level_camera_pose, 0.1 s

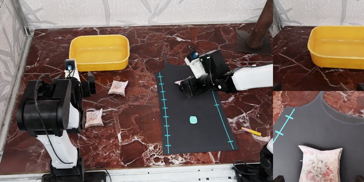R 212 837 679, -33 76 56, 86 0 51, 93. L -220 782 668, -13 23 96, 99 1 13, 93. Camera 883, 0 79 61, 100 0 0
R553709420467576556586500551093 L445695417487523596599501513093

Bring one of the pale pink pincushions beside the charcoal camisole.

R551711423467574559587500549088
